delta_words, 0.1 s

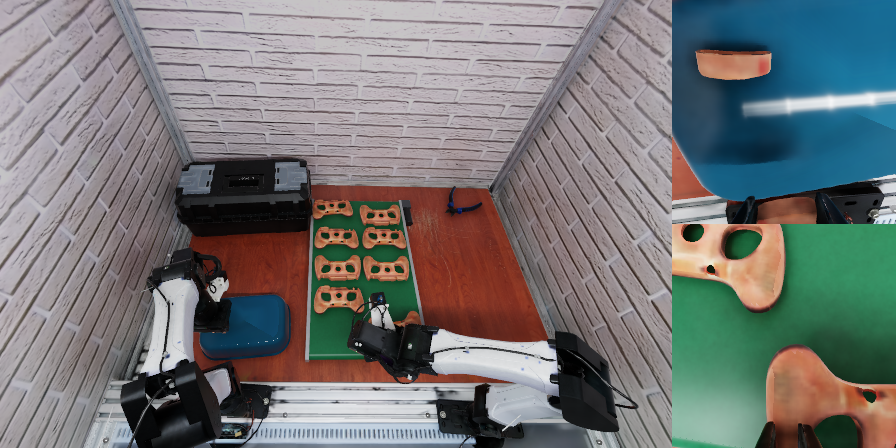R 134 808 260, -9 86 51, 98 0 18, 13. L -260 791 268, 10 99 -5, 99 -10 -2, 30. Camera 900, 3 80 60, 100 -4 0

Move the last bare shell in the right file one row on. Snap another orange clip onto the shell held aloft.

R left 9 up 35 near 12 tipnear 1 ccw 15 tipright 4 close 13 L right 47 up 45 near 6 tipaway 1 cw 12 tipright 3 close 30
